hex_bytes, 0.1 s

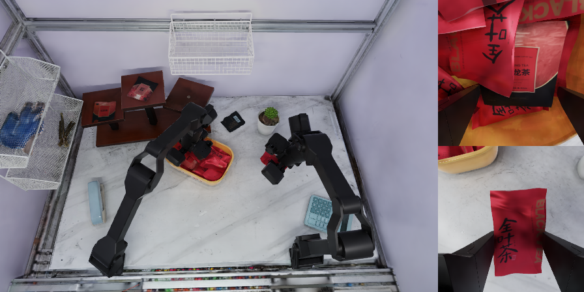R 209 835 400, -28 93 22, 65 1 76, 46. L -117 927 478, -28 96 -6, -54 -21 -82, 83. Camera 967, 2 87 49, 100 -2 0

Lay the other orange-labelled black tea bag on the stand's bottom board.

8008008008008008008578027F5805800800800054
